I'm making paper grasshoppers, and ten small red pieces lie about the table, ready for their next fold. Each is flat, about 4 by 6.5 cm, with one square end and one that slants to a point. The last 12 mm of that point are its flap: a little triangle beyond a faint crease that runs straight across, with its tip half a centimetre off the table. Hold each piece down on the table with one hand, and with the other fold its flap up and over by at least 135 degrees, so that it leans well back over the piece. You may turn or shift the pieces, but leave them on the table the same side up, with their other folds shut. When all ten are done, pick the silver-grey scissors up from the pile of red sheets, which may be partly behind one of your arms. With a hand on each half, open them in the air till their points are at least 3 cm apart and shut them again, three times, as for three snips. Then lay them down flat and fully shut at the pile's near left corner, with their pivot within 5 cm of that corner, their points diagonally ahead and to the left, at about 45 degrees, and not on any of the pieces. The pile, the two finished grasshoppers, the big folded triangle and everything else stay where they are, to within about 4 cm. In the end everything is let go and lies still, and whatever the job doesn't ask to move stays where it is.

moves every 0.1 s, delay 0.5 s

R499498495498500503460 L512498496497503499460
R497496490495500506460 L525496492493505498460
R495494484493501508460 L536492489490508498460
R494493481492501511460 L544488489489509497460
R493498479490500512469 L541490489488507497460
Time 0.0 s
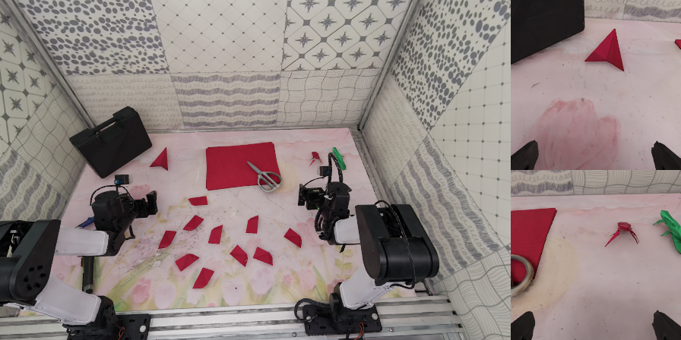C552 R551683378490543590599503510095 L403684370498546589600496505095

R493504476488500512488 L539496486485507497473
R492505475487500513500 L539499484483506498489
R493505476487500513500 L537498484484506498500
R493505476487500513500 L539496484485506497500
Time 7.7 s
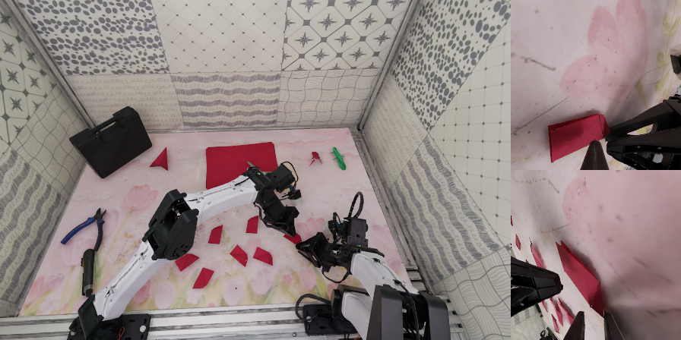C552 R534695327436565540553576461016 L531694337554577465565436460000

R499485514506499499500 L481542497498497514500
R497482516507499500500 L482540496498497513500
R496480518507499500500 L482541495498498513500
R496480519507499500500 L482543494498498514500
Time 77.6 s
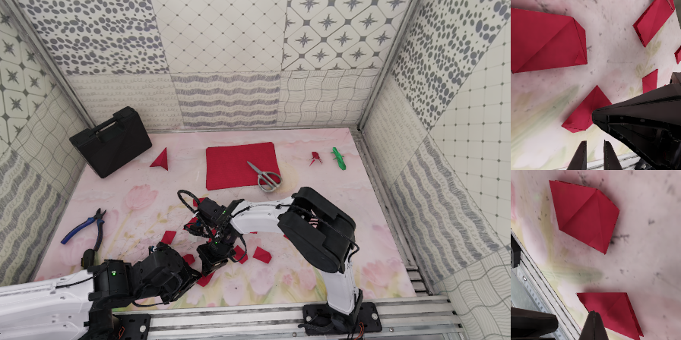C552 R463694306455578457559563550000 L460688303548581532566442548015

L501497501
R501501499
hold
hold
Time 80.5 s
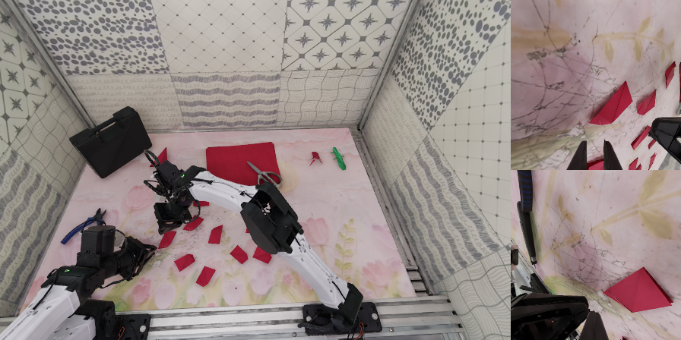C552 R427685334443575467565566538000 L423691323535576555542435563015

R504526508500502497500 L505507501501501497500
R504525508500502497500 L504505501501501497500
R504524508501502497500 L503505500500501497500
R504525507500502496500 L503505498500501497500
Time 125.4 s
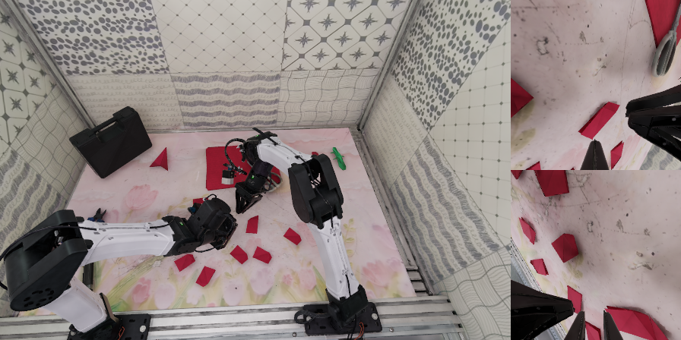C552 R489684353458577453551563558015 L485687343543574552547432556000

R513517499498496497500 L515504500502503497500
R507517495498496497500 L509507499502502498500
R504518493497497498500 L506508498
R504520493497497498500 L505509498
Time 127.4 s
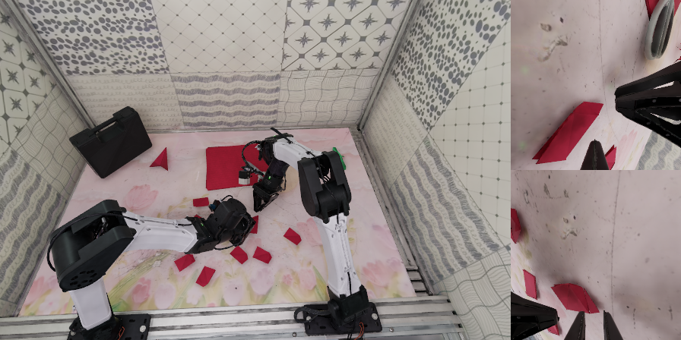C552 R502693358462581456551558563015 L499692347552568552548427548000

hold
hold
R500503498499502500500
R500506497500504500500 L499501499
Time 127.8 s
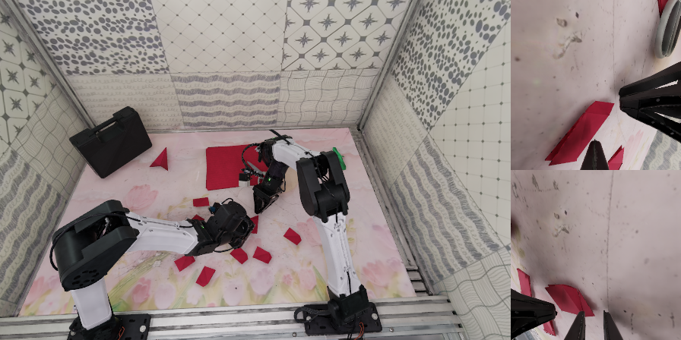C552 R503695357464581454551558563015 L498694346551569552549427548000

R499506495500504500500 L499502499
R497503497501503500500 L500503499
R497503497 L501503500
R497503495 L501504501
R496503495 L500505501
R496503495 L500505501
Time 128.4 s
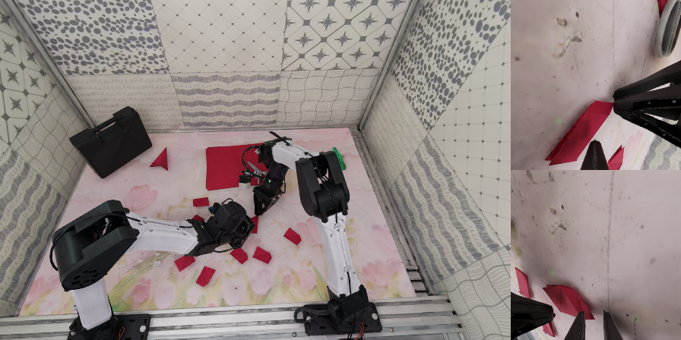C552 R503696356464581453551559562015 L498694346551569552549427548000

R497502496 L500505501
R497502498 L500505501
R498500498501501499500 L493517496497500504500
R498498498 L486528491494500508500
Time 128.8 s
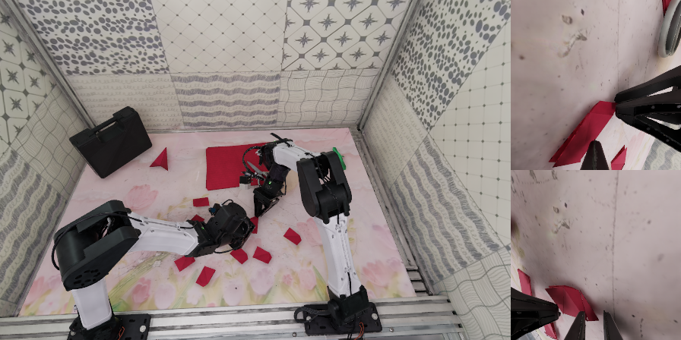C552 R503696355463580454552560561015 L498695345551569551549427548000

R498497498 L484531489493500510500
R496493496501501500500 L480535487491500512500
R494489494500501501500 L476540485490500514500
R491485492 L477537487491500513500
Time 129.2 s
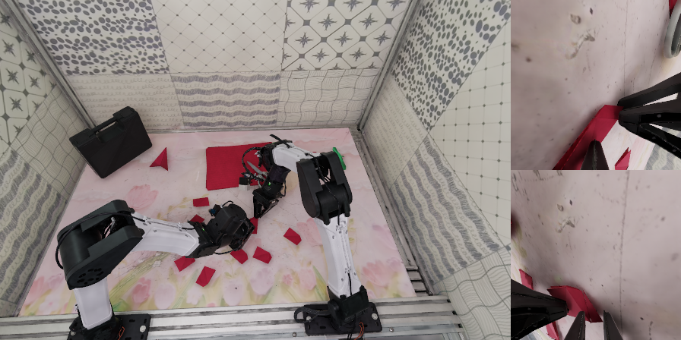C552 R502696354462580453552560561015 L498697345551569551549427548000

R489480489499501502500 L479534489492500512500
R488478486499501503500 L478535489492499512500
R487476483498501504500 L477536489492499513500
R487474482498501504500 L478534489492499512500
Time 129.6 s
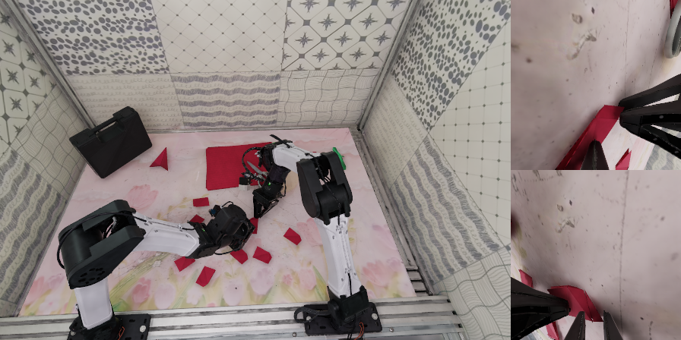C552 R502696354462580454552560561015 L498697345552568552549427548000

R487474482497500504500 L479533490492499511500
R493474491499501503500 L480534488492500512500
R497472497500502502500 L480534486491501512500
R499477502499503503500 L480534487491500512500
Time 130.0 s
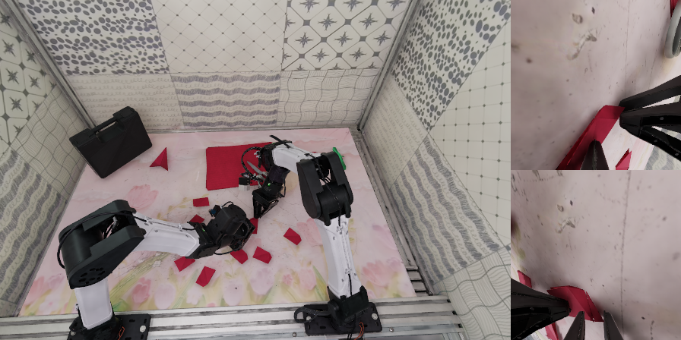C552 R502696354463581455553558562016 L498697345552568552549427548000

R501481506498504504500 L481533487491500511500
R502485509498505504500 L481532488491500511500
R501490511499505505500 L481532488492500511500
R502496512499505505500 L481532488492500511500
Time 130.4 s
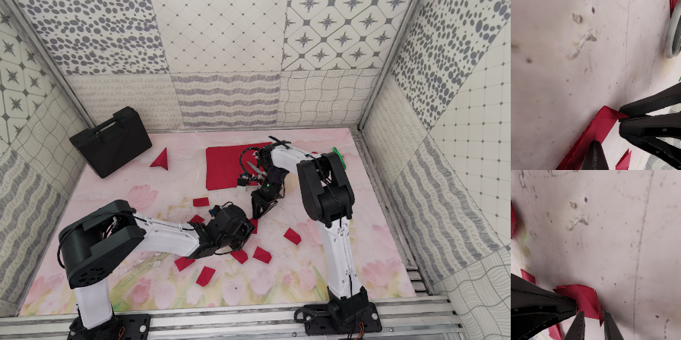C552 R501695352464582456552557563016 L498697345552568552549427548000

R501498511499504504500 L481531488492500511500
R500497509499503504500 L482530489492500511500
R498494507500502504500 L483529489492500510500
R498493503500500502484 L484527490493500510500
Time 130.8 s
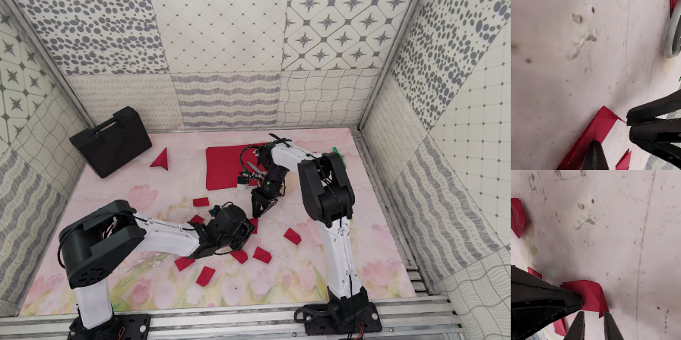C552 R501692353463581455552558562016 L498697345552568552549427548000

R498494500501498499484 L485526490493500509500
R498495499501498498495 L485526491493500509500
R499496500 L485526491493500509500
R499496501 L485526491493500509500
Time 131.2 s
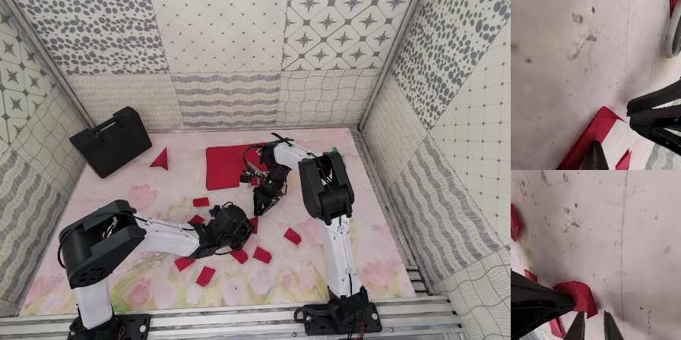C552 R502694355461580455553560560016 L498697345552568552549427548000

R500495502 L485526491493500509500
R500495502 L485526491493500509500
R500495502 L485526491493500509500
R500495502 L485526491493500509500
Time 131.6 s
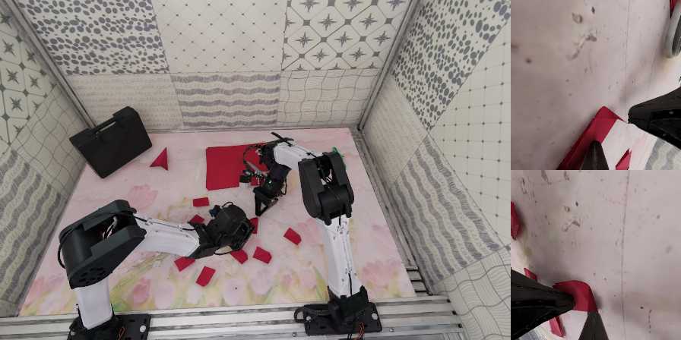C552 R502694354462581454553559561000 L498697345552568552549427548000

R500495502 L485526491493500509500
R499495503 L485526491493500509500
R499496503 L485526491493500509500
R500497502 L485526491493500509500
L485526491493500509500
R499502496501497497500 L482530489492500511500
